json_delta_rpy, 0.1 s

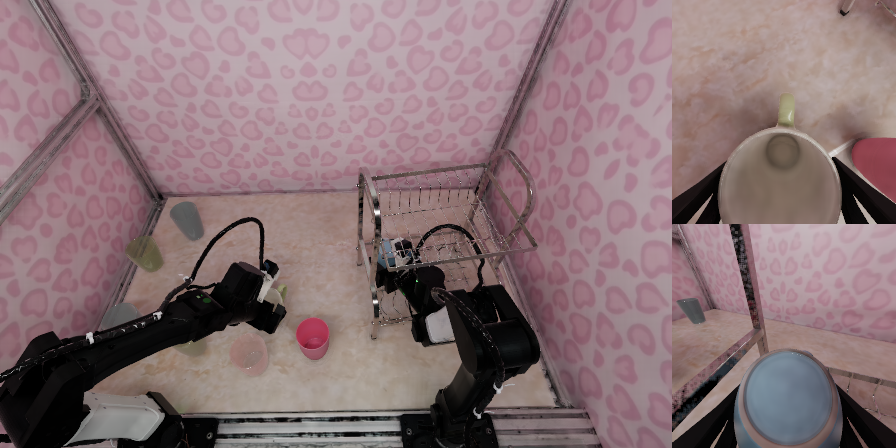R 390 -200 121, 89 43 -14, 43 -90 -1, 78. L 270 109 83, 47 -28 -84, -50 -87 0, 94. Camera -132 -77 875, 64 1 -76, -1 -100 -2

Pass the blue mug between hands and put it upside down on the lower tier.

{"right": {"grip": 0.40}, "left": {"position": {"x": -0.2, "y": 0.1, "z": -0.4}}}
